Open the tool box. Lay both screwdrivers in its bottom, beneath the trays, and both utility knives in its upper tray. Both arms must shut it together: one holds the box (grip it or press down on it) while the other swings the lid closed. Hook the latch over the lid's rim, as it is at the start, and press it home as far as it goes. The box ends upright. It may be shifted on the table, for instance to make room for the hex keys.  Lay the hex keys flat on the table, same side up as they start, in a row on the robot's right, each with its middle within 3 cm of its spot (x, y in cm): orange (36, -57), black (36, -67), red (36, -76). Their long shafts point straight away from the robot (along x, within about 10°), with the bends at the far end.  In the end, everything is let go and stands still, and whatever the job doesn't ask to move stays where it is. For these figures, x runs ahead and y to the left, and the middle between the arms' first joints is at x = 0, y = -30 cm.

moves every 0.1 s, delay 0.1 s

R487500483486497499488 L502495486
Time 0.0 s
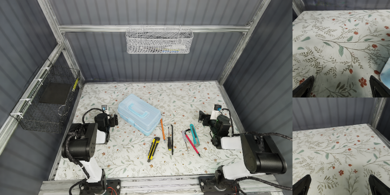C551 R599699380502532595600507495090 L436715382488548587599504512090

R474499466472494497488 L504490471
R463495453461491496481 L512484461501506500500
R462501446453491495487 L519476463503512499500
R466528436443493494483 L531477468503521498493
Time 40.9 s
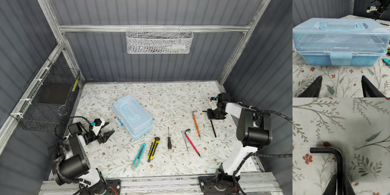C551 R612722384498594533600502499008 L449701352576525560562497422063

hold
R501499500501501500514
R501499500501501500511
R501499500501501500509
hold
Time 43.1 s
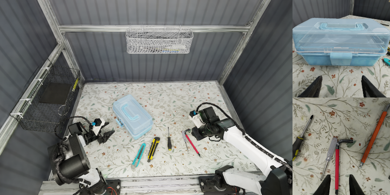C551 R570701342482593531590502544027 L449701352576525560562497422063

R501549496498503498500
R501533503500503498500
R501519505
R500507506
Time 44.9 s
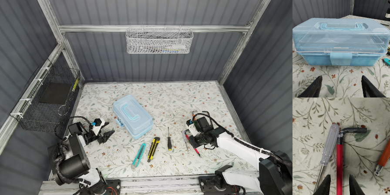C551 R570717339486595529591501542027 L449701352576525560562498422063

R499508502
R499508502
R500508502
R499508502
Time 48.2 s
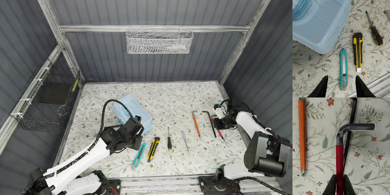C551 R612707361495596526599502514009 L491688328525589537594488467042

R550500543507503501491 L561507511489466498494
R538512535507502501491 L565512512491474498500
R517521521506499501491 L564518515494481498500
R506522516506498501491 L564521517497486498500
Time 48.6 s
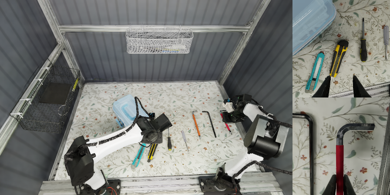C551 R629712371496596527600502506009 L514693332516594529599484497034

R501519514507497500491 L566521518499489497500
R500521510506498501491 L571521519500491496500
R499513509506498501491 L572521520500493496500
R499504509506498501491 L571522519500494496500
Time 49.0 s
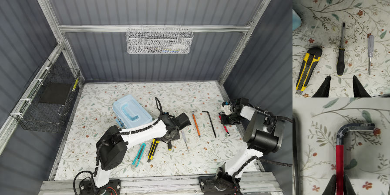C551 R630721373497596529600502507009 L536701339516595527598482507034

R499498507505498501491 L558525514500495499500
R499497505503498501491 L545529509499496503500
R498497505503498501491 L528532503498497507500
R498497504503498502491 L517534501499497509500
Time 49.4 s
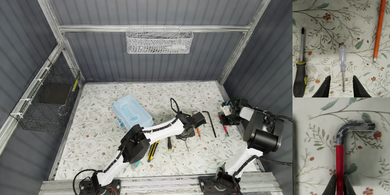C551 R630722374497595531600501507009 L558708345520594528597476510034

R498497504503498501491 L503525498499498509500
R499497503 L495515497500498508500
R500498501 L492506497501499506500
R500498501 L494501499502499504500
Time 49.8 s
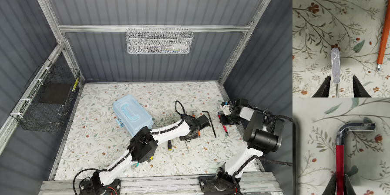C551 R629722375496594533600502509009 L562715346516595526597481512034

L494502499502499504500
L494502499502499504500
L495502499502499504500
L496502499501499503500
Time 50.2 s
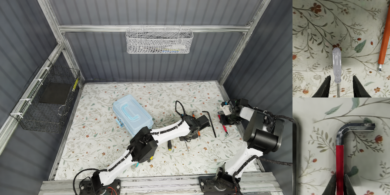C551 R629722375495594533600502509009 L562715345514595527598482512034

L498501500
L499501501
L500502501
L499503501
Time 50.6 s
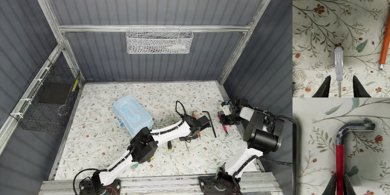C551 R629722375495594533600502509009 L561715345513595528598483512034

L500503501
L500502501
hold
hold
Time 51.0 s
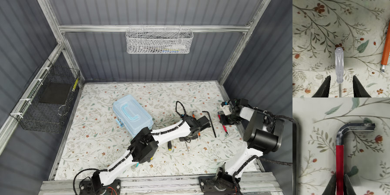C551 R629722375495594533600502509009 L561716345512595527598484512034

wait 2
L500504500
L499508500500499500500
L499510500
L499512499
L499514500
L499512500
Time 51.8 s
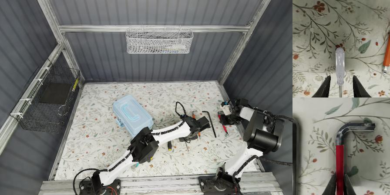C551 R629722375495594533600502509009 L561717345512595527598484513034

L499513500
L500513500
L500511501
L500508501
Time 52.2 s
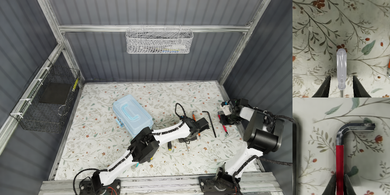C551 R629722375495594533600502509009 L561720345512596527598485513034

L499508500
L498508499
L498508499
L498507500
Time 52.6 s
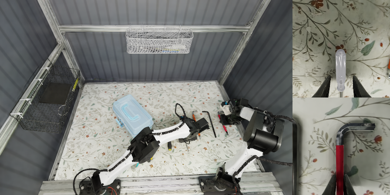C551 R629722375495594533600502509009 L561721345512595527598484513034

L499504500
hold
hold
hold
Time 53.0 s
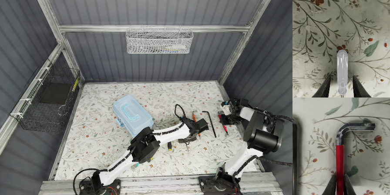C551 R629722375495594533600502509009 L561722345512595527598484513034

hold
hold
hold
R500500500499500500514 L500500500500500500465
R500500500499500500512 L500499500500500500465
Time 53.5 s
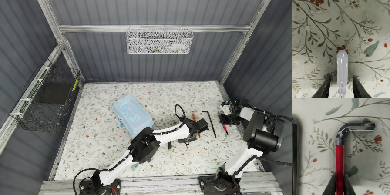C551 R629722375495594533600502509010 L561722345512595528598484513024

R500500500499500500510 L500499500500500500486
L500500500500500500485
L500500500500500500485
hold
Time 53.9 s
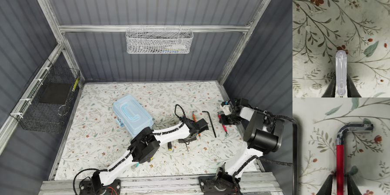C551 R629722375495594533600502509021 L561722345512595528598484513015

hold
hold
hold
hold
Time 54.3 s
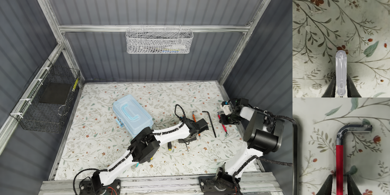C551 R629721375495594533600502509021 L561722345512595528598484513015

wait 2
R500479500 L496480500500500497490
R499458499 L493460500501500495490
R483442499503497500505 L481441495501500493490
R465436497505494499505 L472423491502500491490
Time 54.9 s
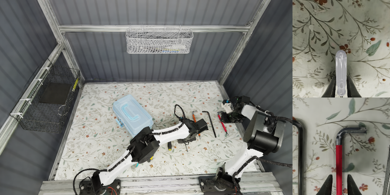C551 R630715376496594533600501509022 L559721344511596527598485513015

R437449492507489500512 L458416486503499491490
R420464492507486500510 L451418482503499492490
R414476491508485500514 L443429478502498495490
R416483490507486500509 L439438477502498497490
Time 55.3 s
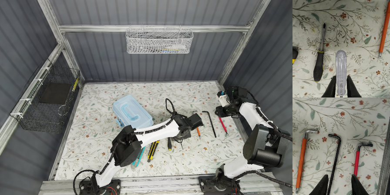C551 R610695377493590543597496524037 L546698339517594531597478514015

R420483493508487499513 L432448480501496499490
R422480496510488499509 L426454484501495500490
R422480498511490499511 L420463490501493502490
R422481498511492499507 L416472494501492504490
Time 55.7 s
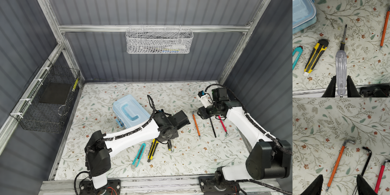C551 R581687373484586548590492544053 L525683333517593532596476517015

R422484499510494499506 L413481497500492506490
R422483500511497499500 L413486498500492507490
R421482504511499500500 L414490500499493507490
R419486505510501500500 L417493502499494506490
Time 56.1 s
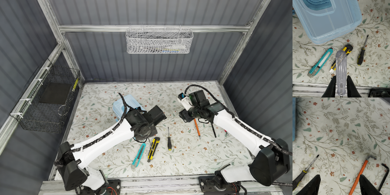C551 R552682368478583552581486557060 L498677333510593534593479530015

R419490504509502500500 L423500507498494505490
R419491503509503500500 L430507511497495504490
R420490503509503500500 L441515515496496502490
R420490502509502500500 L449518519497497500490
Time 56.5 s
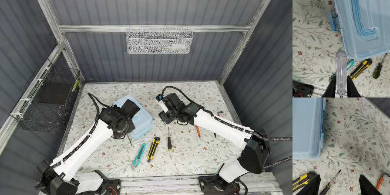C551 R523679365475579556576481562060 L470677337499594534588485544015

R421493500508502499500 L456519525498498498490
R422495498507501498500 L459517530501498497490
R429503499506502498500 L460518534502498497490
R437511501505502498500 L459521535501497497490
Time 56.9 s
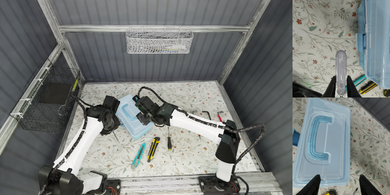C551 R493675363471574560573477564060 L451684343493596528582489556015

R452521504503504497500 L476513527502501497490
R460527507502504497500 L493504518503504497490
R474532507501505497500 L506498510504506497490
R484535506501504498500 L508497507503505497490
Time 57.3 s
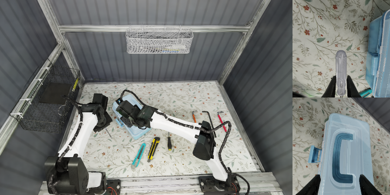C551 R475680362472573562572474564060 L441689349492596526579490561015

R493526504501504499500 L507497506503504497490
R495515504502503500500 L507497505503504497490
R496511504502503501500 L506497504502503498490
R496511503502503501500 L504498503
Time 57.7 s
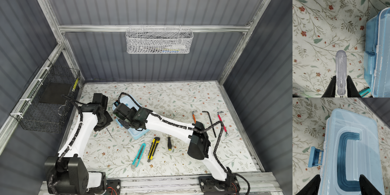C551 R474684363474574562573473563060 L442689350494596528580488558015

R496512503502503501500 L502498501
R497512503 L501498501
R497512502
R498509502
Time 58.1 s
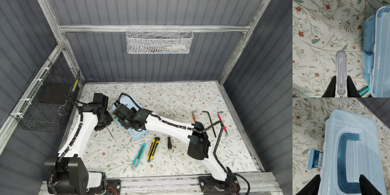C551 R473685363474573563574473562060 L443689350496596528581487557015

R499505501
hold
hold
hold
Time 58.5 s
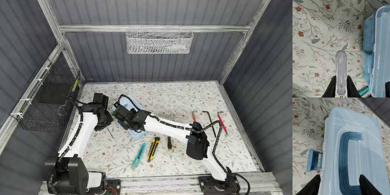C551 R473687363475573564575473561060 L443689350496596528581487557015

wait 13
R500504500
R500509500
R499511500
R497508501
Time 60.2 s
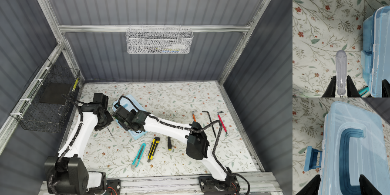C551 R473690363476574563574472561060 L443689350496596529581487557015

R495505502
R495504502501500503500
R496506502
R497508501
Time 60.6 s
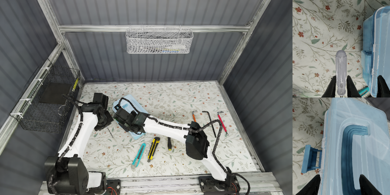C551 R473693363476573564574472561060 L443689350496596529581487557015

R498508500
R499508498
R500508497
R500508497497499499500
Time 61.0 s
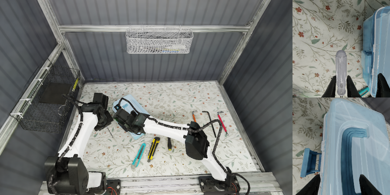C551 R472693364475571566575471559060 L443689350495596529581487557015

R500508497497498499500
R500508496497498499500
R500508496497498499500
R501507497497499499500
R501507497497499499500
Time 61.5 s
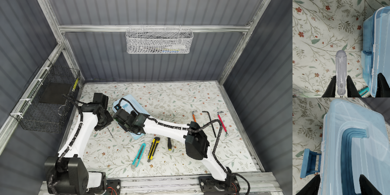C551 R472693364475571566576471559060 L443689350495596529581487557015

R501507497497499499476
R501507497497499499476
R503509497497499498486
R503509497497499498488
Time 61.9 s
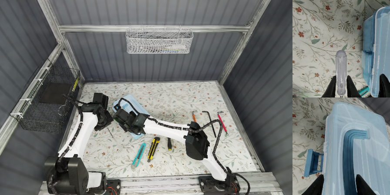C551 R472692364474570566575472559049 L443689350495596529581487557015

R503509497497499498488
R503509497497500497488
R503509497497500497490
R503509497497500497490
R504509498497500497490
R504508498497500498490
R504509498497500497490
R503509498497500497490
R503509498497500497490
R503508498497500498490
R507498501492500504490
R511487503487499510490
R513480504483499516490
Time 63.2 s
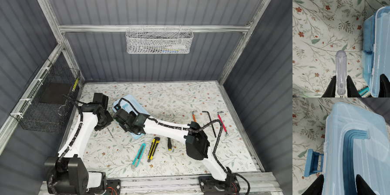C551 R472692364473571565575474561048 L443689350495596529581487557015

R517473507481500520490
R518468511482502522490
R519467514482503524491
R520469515482503524491
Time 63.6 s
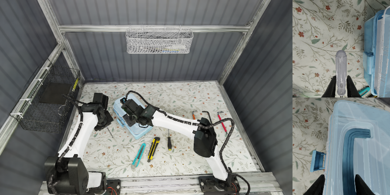C551 R475687366458576550576498566046 L443689350495596529581487557015

R521471516482503524490
R521473517481503523490
R522476518481503523490
R523479518481503523490
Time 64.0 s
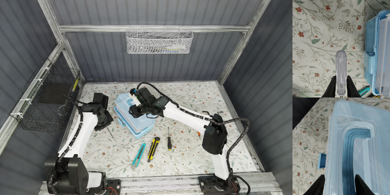C551 R481680371442573537573527563046 L443689350495596529581487557015

R524482518482503522490
R524485519481503522490
R524488519481503521490
R525492520481503521490
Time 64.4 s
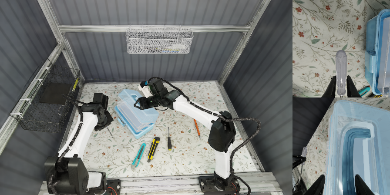C551 R489674376427563525565553555045 L443689350495596529581487557015

R525495520481503521490
R525498520480503521490
R525501520480502520490
R524505520480502520490
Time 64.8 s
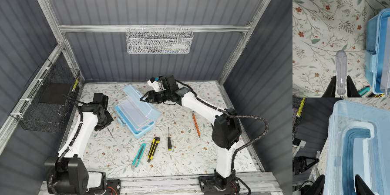C551 R496671383414549516550575543045 L443689350495596529581487557015

R523507520480502520490
R523511521479501520490
R522513521479501520490
R521517521478501520490
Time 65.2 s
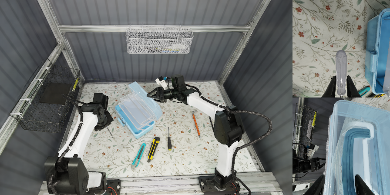C551 R505671388406531510533590530045 L443689350495596529581487557015

R520519521478501520490
R518522520478500520490
R517525520477500520490
R510521514482500514490
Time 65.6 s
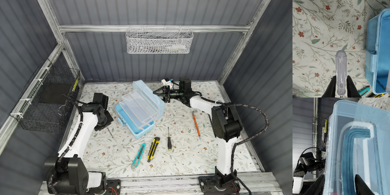C551 R512674394401511506512598514045 L443689350495596529581487557015

R505517510487501508490
R499513505491502503490
R497513504492502500490
R503509508493501499525
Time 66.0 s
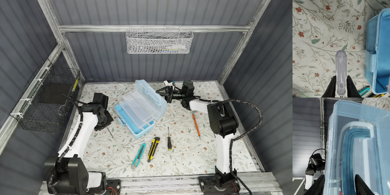C551 R515676397400502505502600506045 L443689350495596529581487557015

R509506513494501497525
R513499516499501495535
R515486518507501493519
R514488516514500491513
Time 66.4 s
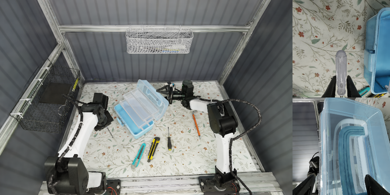C551 R517680399400506505506600495082 L443689350495596529581487557015

R512495512517499489500
R508496507516499492500
R505494505514499495500
R504491506512500497500
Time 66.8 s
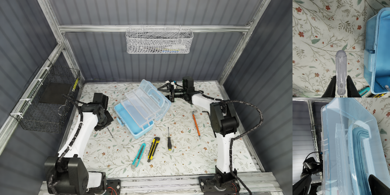C551 R520682401401515505515599500090 L443689350495596529581487557015

R503486507511500499500
R502483508512500500500
R502482509512501501500
R502482509511501501500
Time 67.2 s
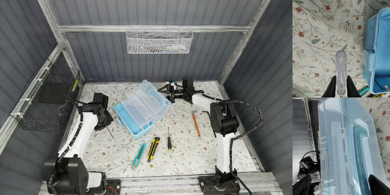C551 R520683400402517504517598502090 L443689350495596529581487557015

R502485507508501501500
R502487506507501501500
R501491504505501501500
R501494502503501501500
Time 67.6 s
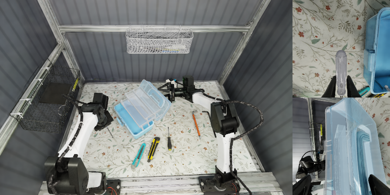C551 R520680402401516505517598508090 L443689350495596529581487557015

R499496500
R498498498
R498499497
R499499497
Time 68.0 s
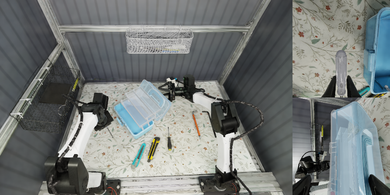C551 R521679403401515507516598511090 L443689350495596529581487557015

R499499497
R500500497
R500500497
R500500497
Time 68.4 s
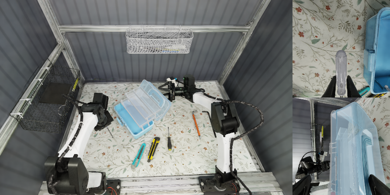C551 R521679403401515507516598510090 L443689350495596529581487557015

R500500497
R500500498
hold
hold
